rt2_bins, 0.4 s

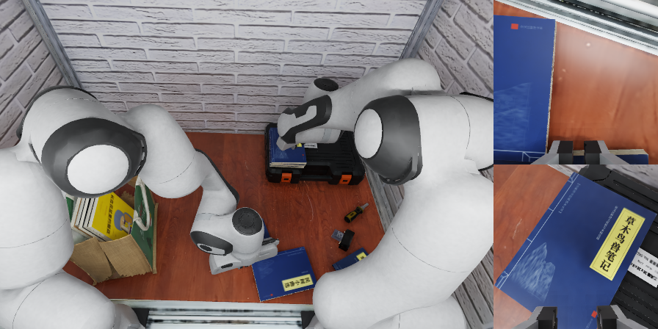R 574 -240 170, 13 8 -99, 53 -85 0, 29. L 184 -49 37, 0 1 -100, -31 95 1, 8. Camera -115 -40 891, 63 -1 -78, 1 -100 3

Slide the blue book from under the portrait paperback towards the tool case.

0 128 128 128 128 128 128 157 128 128 123 128 128 128 229
